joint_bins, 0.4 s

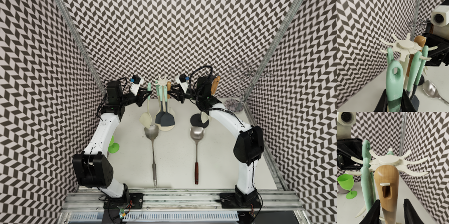R joints 26 115 105 5 -44 -6, 473 53 352, 35 93 -6, 94 -35 5, 30. L joints -2 90 85 -10 48 13, 450 168 365, 62 -76 -18, -77 -63 -2, 18. Camera -111 57 883, 63 1 -78, 0 -100 -2

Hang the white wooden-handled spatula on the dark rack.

128 128 128 128 128 128 84 128 128 128 128 128 128 0
